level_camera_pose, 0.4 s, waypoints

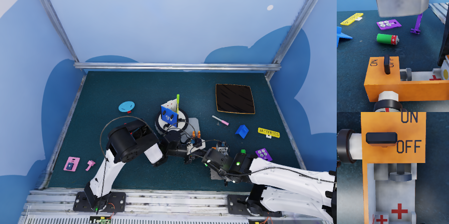R 213 804 253, 1 94 35, 100 -1 -1, 39. L 162 805 327, 97 25 -2, -2 2 -100, 10. Camera 847, 0 82 57, 100 0 0
R553701313501594535600499499039 L540701332597525498498502400010

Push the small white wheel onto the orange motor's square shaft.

R553701313500594534600500499028 L537704332597525498499499400010
